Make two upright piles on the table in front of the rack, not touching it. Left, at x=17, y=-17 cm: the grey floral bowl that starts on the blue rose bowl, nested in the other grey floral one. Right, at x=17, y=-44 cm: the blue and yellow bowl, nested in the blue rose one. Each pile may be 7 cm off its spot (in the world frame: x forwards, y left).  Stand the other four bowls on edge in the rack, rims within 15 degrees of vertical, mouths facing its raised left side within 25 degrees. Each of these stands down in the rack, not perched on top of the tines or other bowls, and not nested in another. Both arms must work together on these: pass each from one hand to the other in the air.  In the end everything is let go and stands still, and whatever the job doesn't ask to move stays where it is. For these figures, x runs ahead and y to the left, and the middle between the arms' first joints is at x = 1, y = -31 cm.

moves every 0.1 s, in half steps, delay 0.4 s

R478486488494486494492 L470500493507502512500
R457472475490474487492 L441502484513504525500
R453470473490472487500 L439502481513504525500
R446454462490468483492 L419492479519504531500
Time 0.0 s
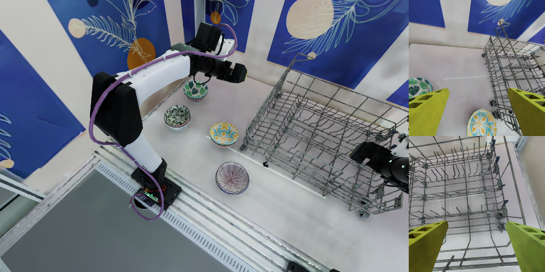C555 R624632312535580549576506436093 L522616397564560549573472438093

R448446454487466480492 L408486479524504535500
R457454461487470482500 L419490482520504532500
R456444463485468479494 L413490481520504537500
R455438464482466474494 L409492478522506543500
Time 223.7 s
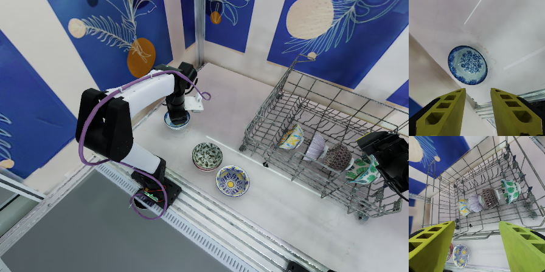C555 R604610309521568570562546436070 L468651374489596526529528409037

hold
hold
L501522502
L504544502503500498500
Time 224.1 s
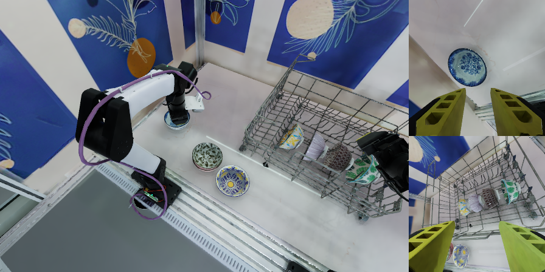C555 R604610309521568570562546436070 L469651374490596526529528408037

L503562498
L501572490
L503550493
L503544498
L503546498
L500548493
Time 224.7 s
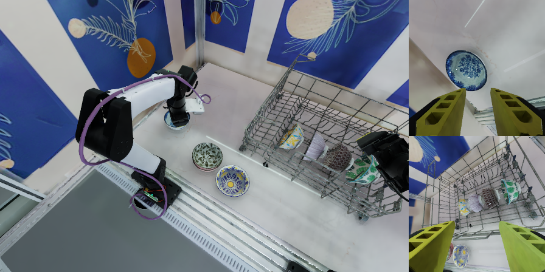C555 R604610309521568570562546436070 L469657374491596528529529409037

L498546492
L496540493
L496538493
L494540490494500501500
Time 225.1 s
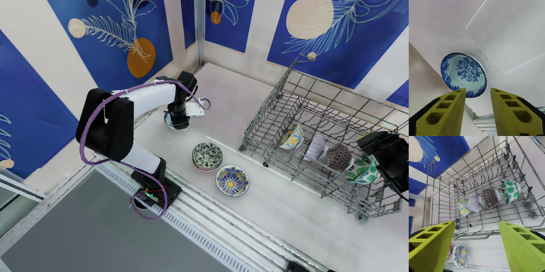C555 R604610309521568570562546436070 L469662375492595529529531409037

L492540491492500502500
L490538487491500505500
L491536485491498505500
L490530483493498504500
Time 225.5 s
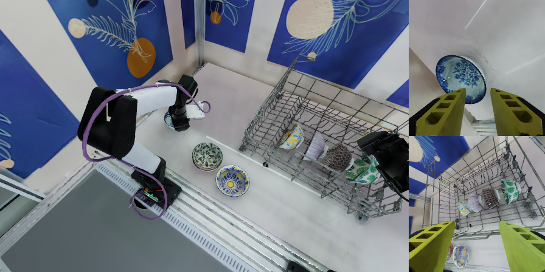C555 R604610309521568570562546436070 L470664376492595530529531409037

L490526483493498504500
L490524483493498504472
L490522483493498504472
L490522483493498504485
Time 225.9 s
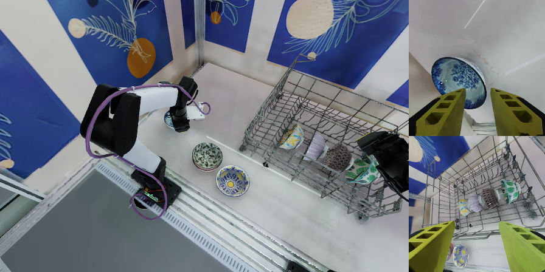C555 R604610309521568570562546436070 L470667376492595529529530409037

L490522483493498504500
L491518485493498504500
L492512491
L494506494497500502490
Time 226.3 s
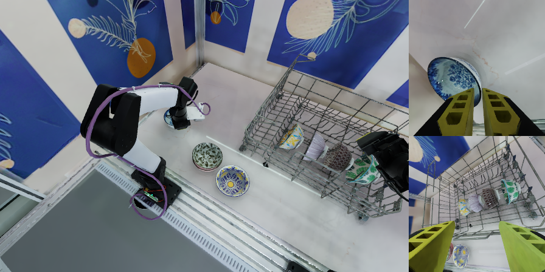C555 R604610309521568570562546436070 L470667376492595529529530409010

L497504495498500501490
L497504495
L497504495
L497504495
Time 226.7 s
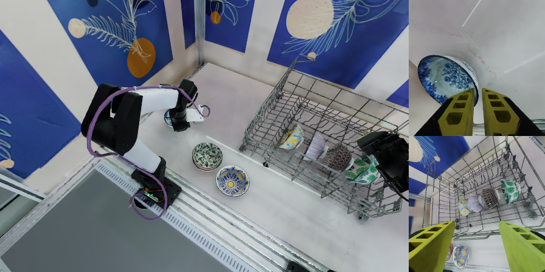C555 R604610309521568570562546436070 L469669375491596527529529409005

L497504495
L497504495
L497504495
L497504495
L497504495
L497504495
L497504495
L497504495
L497504495
L497504495
L497504495
L497504495
L497504495
R526500484500512500500 L494492494495500503496
R552502470498522501500 L491482494493500504496
R558502464498526501500 L490476495492500502496
R561500458500528500500 L491456489490498504496
R562498455500528500500 L492438484489498502496
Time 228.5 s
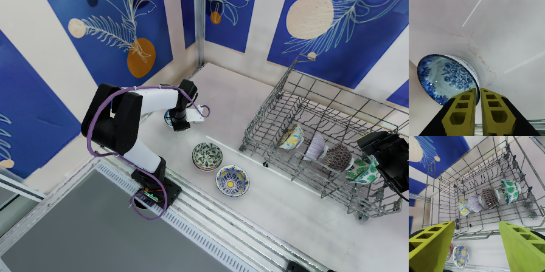C555 R605610309521568570561546436070 L469669375491596527529529409005

R556498457500526500500 L497434483491498501496
R556502457500526500500 L516424476498500497496
R555502459500526500500 L534414467505502492496
R557502458500526500500 L544410464510502489496
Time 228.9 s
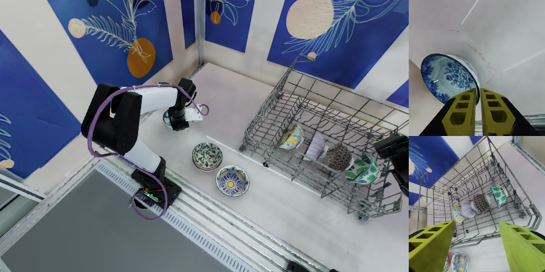C555 R616609303532568565550546427070 L467667373489597523529525408004

R557502458500526500500 L555408459514508484496
R556502461500526500500 L557414456516510483496
R557502463500526500500 L558418453516512483496
R539502476500516500500 L564416456515510482496
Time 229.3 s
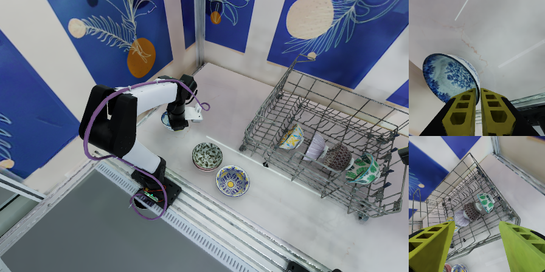C555 R626609297542569560538546420070 L469660367489598519527521406004

R521502492500508500500 L567414459512506481496
R509502504 L569412463512506481496
R506502506 L548428475511500484496
R506502506 L546430472511502484496
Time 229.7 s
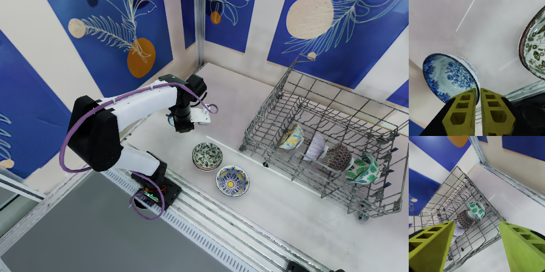C555 R635609290550569553527546415070 L478652359497597523519523405004

R506502506 L546428465513504483496
R506502506 L560418456514510480496
R503498505 L546426472514506480496
R502496503 L543424474514502480496
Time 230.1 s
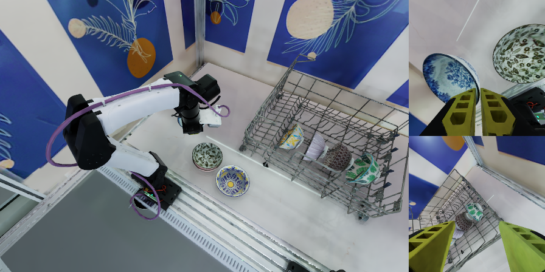C555 R635609290550569553526546415070 L486646353502597524515523404004

R502496503 L544424468514500480496
R502496503 L556416454515504479496
R502496503 L543430474515500482496
L543436478514498484496
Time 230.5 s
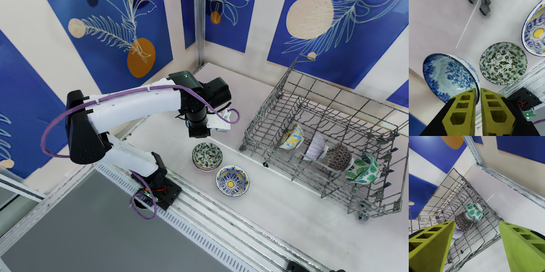C555 R636610290550569552526546415070 L494640346509597524509523403004

L546442476515498486496
L563436461516504483496
L552440473514500480496
L550448474511502484496
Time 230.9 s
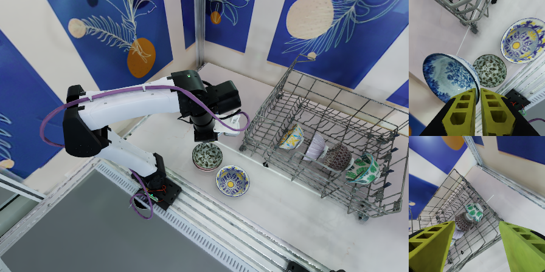C555 R636610290550569553526546415070 L501634338516596524504524403004

L553456468512508488496
L565460453512518488496
L557462458511516487496
L560468463509510485496
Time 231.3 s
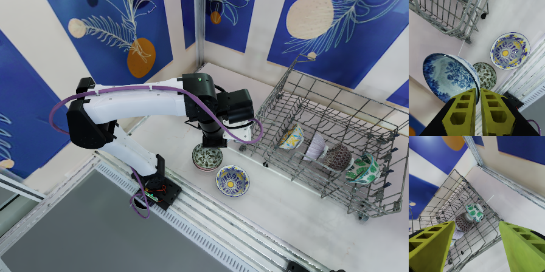C555 R636610290550569553526546415070 L508631330519595524499525403004

L570472464510506482496
L585478455512508481496
L576476463511504479496
L579480464508506479496
